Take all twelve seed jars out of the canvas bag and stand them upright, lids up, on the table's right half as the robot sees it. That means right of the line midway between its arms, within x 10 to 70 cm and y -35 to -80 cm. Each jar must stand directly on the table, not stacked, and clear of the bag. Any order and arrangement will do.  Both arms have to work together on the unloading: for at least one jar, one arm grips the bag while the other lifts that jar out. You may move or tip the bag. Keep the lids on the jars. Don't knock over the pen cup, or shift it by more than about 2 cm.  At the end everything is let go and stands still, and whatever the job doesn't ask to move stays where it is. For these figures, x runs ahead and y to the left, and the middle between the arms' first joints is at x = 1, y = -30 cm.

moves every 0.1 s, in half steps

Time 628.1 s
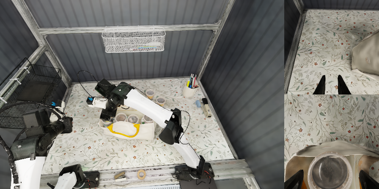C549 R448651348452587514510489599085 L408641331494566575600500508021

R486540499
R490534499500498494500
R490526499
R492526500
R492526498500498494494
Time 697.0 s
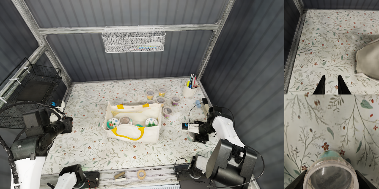C549 R575689332476596514520490597069 L408641331494566575600500508021

R508516492494500500517
R510516493494500500517
R510516493494500500511
R508516492494500500500
R506514492
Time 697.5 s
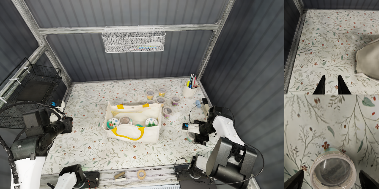C549 R576691331476596513520492598085 L408641331494566575600500508021

R504508494
R504504496
hold
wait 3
R500486494
R503470490496500502500
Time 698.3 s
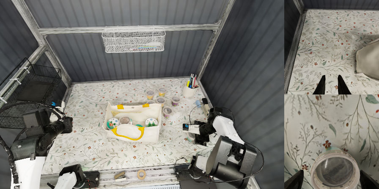C549 R576691331476596512520493598085 L408641331494566575600500508021

R497444488496504504500
R492418492498506504500
R464404496498514508495
R438402497495520512495
R416404495493522518500
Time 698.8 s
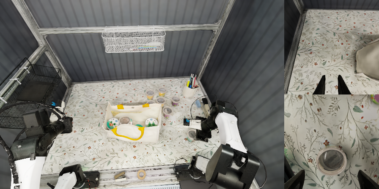C549 R573677332476596513523493597081 L408641331494566575600500508021

R408406495493526520500
R408406497493530522500
R408406497493534522500
R410408499493536522500
R412408499493536520500
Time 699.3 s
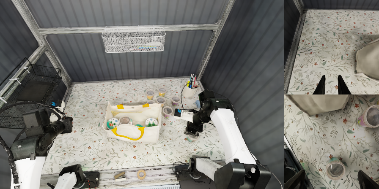C549 R557661333471595515534496594081 L408641331494566575600500508021

R414414499493536520500
R418418502491536518500
R422428504491536516500
R426434506491536514500
R427438508491536512500
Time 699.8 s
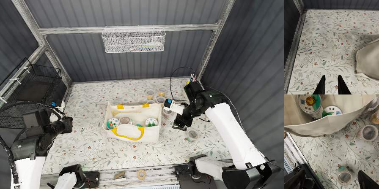C549 R541647334466593515546502589081 L408641331494566575600500508021

R429440510493536510500
R427446514494536508500
R425452514494538508500
R423458518494538506500
R421462520494540506500
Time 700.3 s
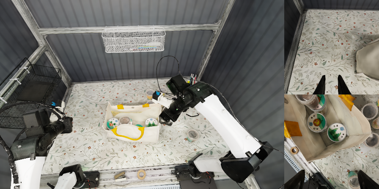C549 R525640335467593515559508581081 L408641331494566575600500508021

R419466522494540506500
R419472522494542506500
R419480522494542506500
R419486520492542506500
R425494518492542506500
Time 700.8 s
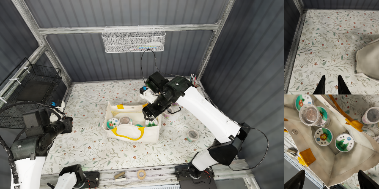C549 R509639338470594514573513567081 L408641331494566575600500508021

R433498516492540506500
R457494512496530506500
R463492512498526508500
R463490512498524508500
R466488508500518508500
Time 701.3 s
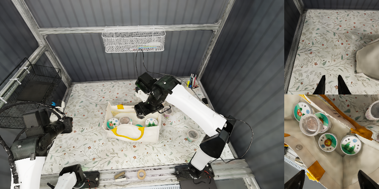C549 R502641340473595513583516554081 L408641331494566575600500508021

R466492508500516506500
R468494506500514506500
R472490506502512506500
R474492507502510506500
R474490507502510506500
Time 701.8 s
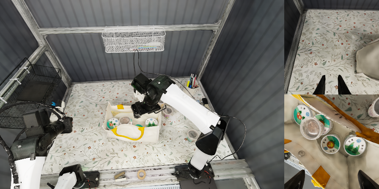C549 R499643341474596511586517548081 L408641331494566575600500508021

R476488507504508506500
R474490507504510506500
R474490505504510506500
R470492506502510506500
R468492508502510506500
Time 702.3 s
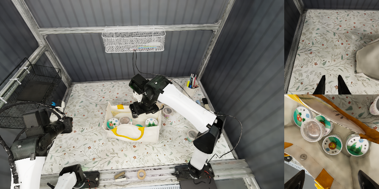C549 R496644341475596510588518543081 L408641331494566575600500508021

R472490508504508506500
R480488505504506506500
R482484505506504506500
R484484505506504506500
R484484505506502506500
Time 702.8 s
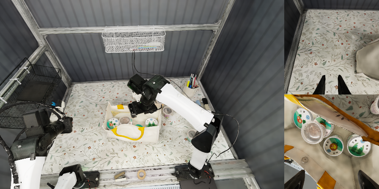C549 R495645341475596510589519541081 L408641331494566575600500508021

R484486505506502506500
R486488503506502506500
R490492505506502504500
R494494506
R498496504
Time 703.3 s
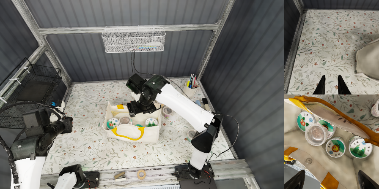C549 R493643341474596512589520541081 L408641331494566575600500508021

R498496502
hold
hold
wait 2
R490506499494508500500
R478514501488516501500
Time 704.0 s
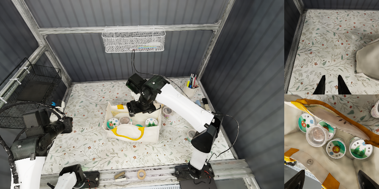C549 R493643342473595513589520540081 L408641331494566575600500508021

R458532502480526499500
R446552501472534497500
R440566501468536496500
R442568501466536496500
R450566501468534496500
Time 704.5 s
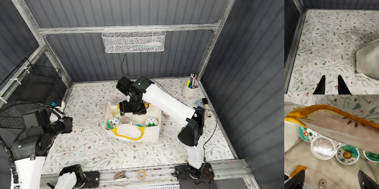C549 R481652345476597506596522519081 L408641331494566575600500508021

R452564501472530495500
R462562498474522493500
R468558496476516493500
R480552495480510493500
R488546493484508493500
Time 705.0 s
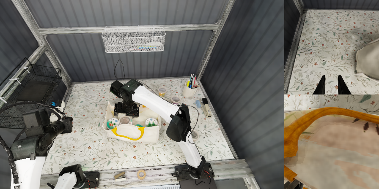C549 R474662347479598499598521505081 L408641331494566575600500508021

R492540492486504493500
R492536492490502495500
R494536492492500498500
R496534492492500498500
R499536490490500495500
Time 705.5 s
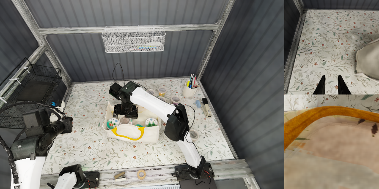C549 R473666347480598498598520503081 L408641331494566575600500508021

R499532490492500498500
R501536488492500496500
R503540486490500495500
R503528488492500496500
R503522490492500498500
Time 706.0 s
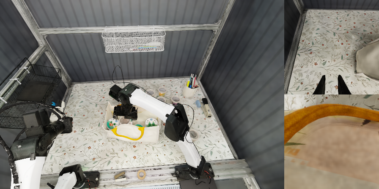C549 R472669347480598498598520502081 L408641331494566575600500508021

R505518490492500498500
R507518488492498496500
R507516488492500496494
R509516488492500496494
R507516488492500496489
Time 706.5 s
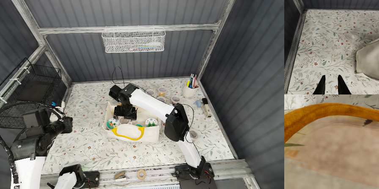C549 R472670346480598497598520502074 L408641331494566575600500508021

R507512490494498496489
R504510492494500496489
R504510492494500498489
R504508494494500498494
R504508494494500498494
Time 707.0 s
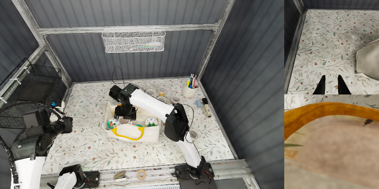C549 R472670346480598497598520502069 L408641331494566575600500508021

R504508494494500498494
R504508494496500498504
R502508494
R504508494
R502508494
R502508494
R502508494
R502508494
R502508494
R504508494
R504508494
R504508494
R502508494
R506498492
R510486493494500496500
R512474493496500498500
R516462493
R522442495504500502500
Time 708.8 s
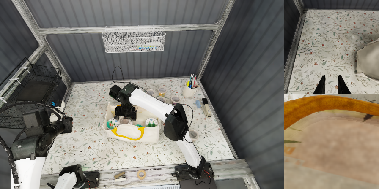C549 R473669345481598493598519502069 L408641331494566575600500508021

R528422500510500507500
R532400506519502515500
R540374504523502519500
R536376510527502521500
R540370510529502524500
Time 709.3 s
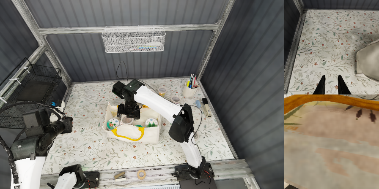C549 R477661342479598493598521501069 L408641331494566575600500508021

R542376510531502524500
R543384512533504524500
R547378515537504526500
R549374511539504526500
R547374513539502526500
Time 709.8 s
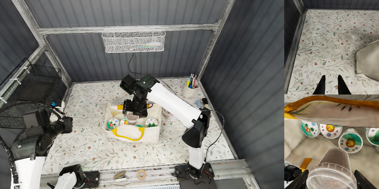C549 R485647339471596499596529501069 L408641331494566575600500508021

R555378515541504526500
R563384513541504524500
R557400515537504520500
R561404517539502520500
R567410520539502518500
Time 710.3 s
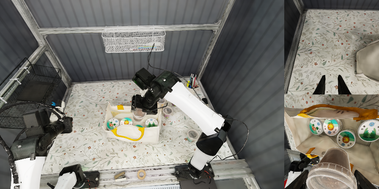C549 R495634337462592509592538502069 L408641331494566575600500508021

R581416520539504516500
R585414521541504516500
R589420519541502514500
R589428519539502512500
R589440517540500508500
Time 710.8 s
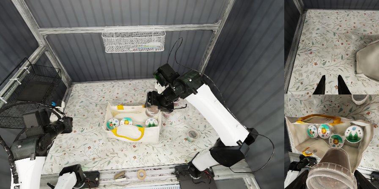C549 R512627339459589520591542502069 L408641331494566575600500508021

R589448515540500506500
R590460511538498504500
R590466511538498504500
R586476511536498500500
R582482508536496498500
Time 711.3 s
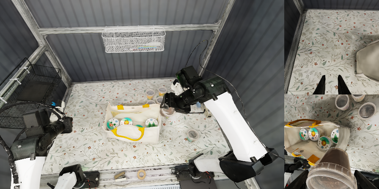C549 R529628339460588525591541501069 L408641331494566575600500508021

R578490510536496496500 L506500502500494506515
R578496510534496494500 L514498507499486510515
R573500512532494492500 L533498512501484518508
R571502516533492490500 L541494518503476522500
R571508516531492488500 L543494522505472526500
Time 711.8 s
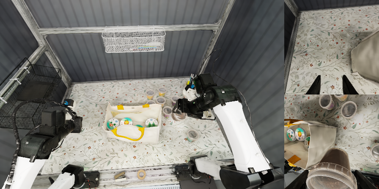C549 R544636337463589527592539499069 L418641332494567574600506502036

R571512516529490486500 L537490526505466526500
R571512516529490484500 L533484524508464528500
R571512516527490481500 L535478522510466529500
R571514514525490479500 L537480518510470529500
R573516514523488477500 L537484518511472527500
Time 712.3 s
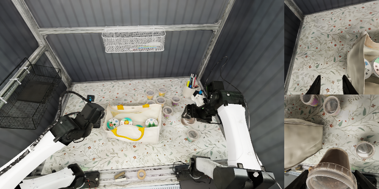C549 R559647336468592524594534497069 L435643339476565572596525509036

R577518512521488477500 L529492514509476523500
R579520512519488477500 L524496509509480519500
R583522512515488475500 L514498505507484514500
R584524510509486474500 L514500503507488512500
R588524507505486474500 L508502502505490510500
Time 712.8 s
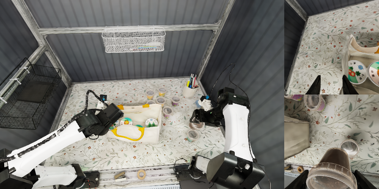C549 R572655335470593519595531497069 L444645341467562571593533515036

R592526503503486472500 L506502500505492510500
R596528497500486472500 L502502500505494510500
R597530493496484472500 L502500500506494508500
R597532489492484472500 L500500500506496508500
R595536487489484473500 L500502502504496508500
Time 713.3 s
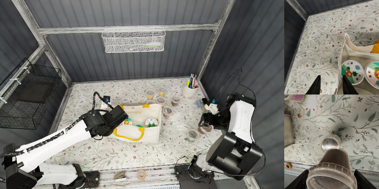C549 R586665332472596509596528498069 L447647341465562571593533517036

R593540487487484473500 L500504500504496508500
R591546487487486475500 L500506500503496510500
R583552488489486475500 L498502500504498508500
R577556490491486475500 L494500502504498508500
R566552498497488474500 L492496502504496508500
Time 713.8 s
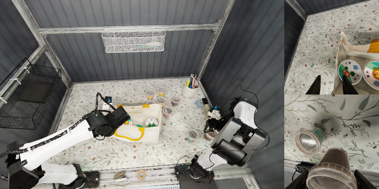C549 R596678329473596495596527499069 L448649342465562571593533517036

R562548503501490474500 L490498499503498510500
R552526509505492474500 L490498499503498510500
R549518513507494474500 L490496499503498510500
R545518514509494474500 L490498497501498510500
R541520512509494478500 L492502498500498508500
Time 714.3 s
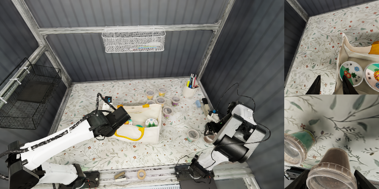C549 R598686329476597494597524500069 L447648342463560571592535518036

R540518510507496480500 L494502498
R538512510507496480500 L496500498
R536508508505496480500
R534500508505496480500
R532500506505496482500
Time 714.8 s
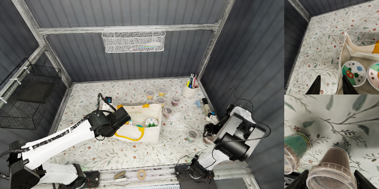C549 R599690329476597495597524501069 L447648342461559571591537519036

R530500504503496482500
R526502499501496484500
R524502497499496486500
R528496500501496486500
R530492502503496484500
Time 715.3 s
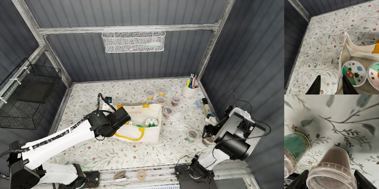C549 R598693328475597493597525500069 L447648342461559571591537519036

R530490504503496482517
R532488504503496482517
R532488504503496482512
R532488504503496482500
R528488505505496484500
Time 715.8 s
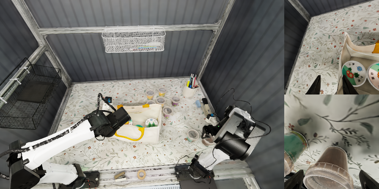C549 R599693328477597492597523501085 L447648342461559571591537519036

R524486507505498486500
R518486509505498490500
R512490509504498494500
R506496506
R502498502
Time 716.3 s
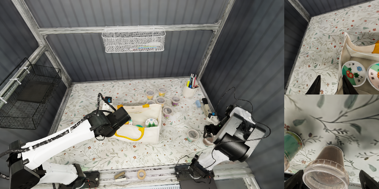C549 R602691328483598494598518503085 L447648342461559571591537519036

hold
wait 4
R498484498 L500512506500502500500
R500468498498500502500 L499524514502504498500
R490446499502496504500 L495532520
R476432499504492506500 L489538521
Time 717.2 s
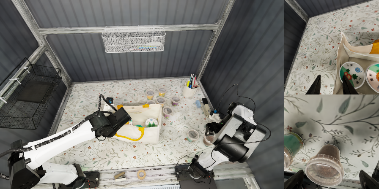C549 R604687330485599496599516504085 L448651343463559572591536517036

R446436495505482510494 L485528521
R422444498509476513494 L487522519
R404454499511470517489 L487518515
R400458501513468517489 L487516515
R400460501513468517489 L487514513
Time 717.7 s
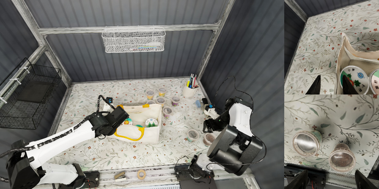C549 R595675332485599504597514519072 L446655347463559572592536517036

R400462501511468517489 L489514511
R402462499511468519491 L487514509498500500500
R406462501511470517500 L485516509
R408458503513470517500 L486514507
R408454505515470515500 L490514503
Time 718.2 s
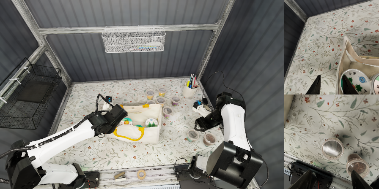C549 R577665333479597511589514544060 L445656349463559572592536518036

R410454505515472515500 L492514500498502502482
R410454505513472515500 L492512498498502502482
R412454505513474515500 L490512497498500502482
R414454505511474515500 L494514498498500500491
R414454505511474515500 L498516498498500498486
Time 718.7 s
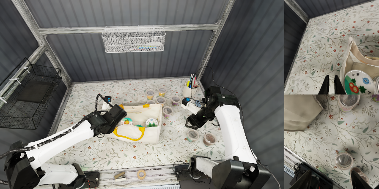C549 R561656335472594518575510565060 L443655349462558573591538517009

R414454505509474515500 L502516498496502498490
R416454505509474513500 L502518498498498496494
R416454505507474512500 L498516500
R416456505507472510500 L498516500
R415460507505472510500 L498516500
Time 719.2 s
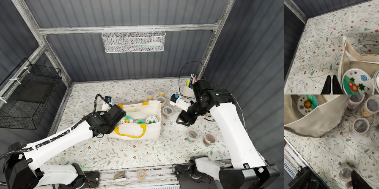C549 R547646336465592520560505580060 L444655349464558573592537516006

R415464507504470508500 L498516500
R413466509502470506500 L498516500
R411472509502468502500 L498516500
R409480509500468500500 L498516500
R419494508500470496500 L498516500
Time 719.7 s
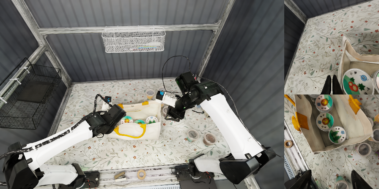C549 R530638338459590516538501593060 L444655349464558573592536516006

R427504510498474494500 L498516500
R454508508498484494500 L498516500
R460510508498486494500 L498516500
R464512508500486492500 L498516500
R468512506500488494500 L498516500
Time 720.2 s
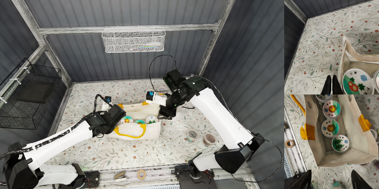C549 R520637339459591511525500597060 L444655349464558573592536516006

R470516506498488494500 L498516500
R472516506498488494500 L498516500
R474512507498488496500 L498516500
R474514505498488494500 L498516500
R476512503498490494500 L498516500
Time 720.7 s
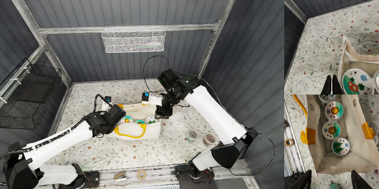C549 R516638340461592508518499598060 L444655349464558573592536516006

R480512503498492496500 L498516500
R480514503496492494500 L498516500
R478514503496490494500 L498516500
R474514503496488494500 L498516500
R474516503496488494500 L498516500
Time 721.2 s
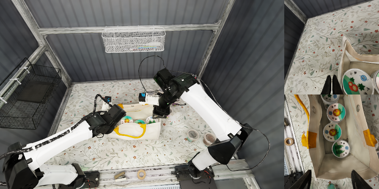C549 R513639340463593506513499599060 L444655349464558573592536516006

R480514501496492494500 L498516500
R484514501496494496500 L498516500
R490512499496496496500 L498516500
R490512499 L498516500
R490512501 L498516500
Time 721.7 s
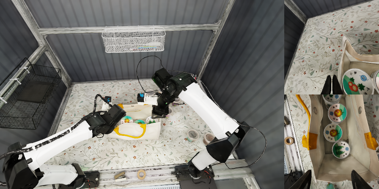C549 R513639340463593505511499599060 L444655349464558573592536516006

R490514501 L498516500
R492512502 L498516500
R494506500 L498516500
L498516500
L498516500
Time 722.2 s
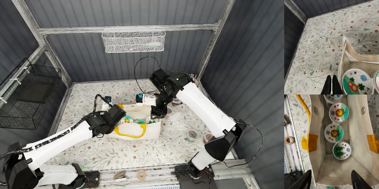C549 R511640340465594503510500600060 L444655349464558573592536516006

L498516500
L498516500
L498516500
L498516500
R501514510502496494500 L500508500498498502496
R503528520503490488500 L502500500500500500496
R504550534503484478500
R506564544503480472500
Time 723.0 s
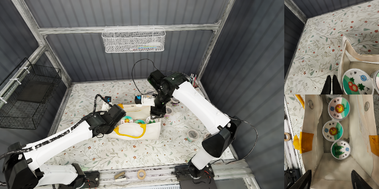C549 R512646343472596501505500600060 L444655349464558573592536516006

R508574542506484464500
R510576539510488460500
R512576529516494461500
R517582523520498461500
R517580521520504469500
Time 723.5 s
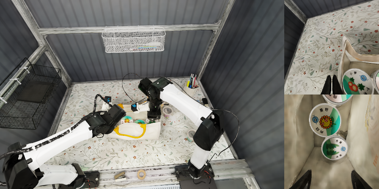C549 R512661348494600506496494600060 L444655349464558573592536516006

R513572523519508477500
R509560521517510489514
R511556515512510495514
R508534508510508499508
R502522508508508502500
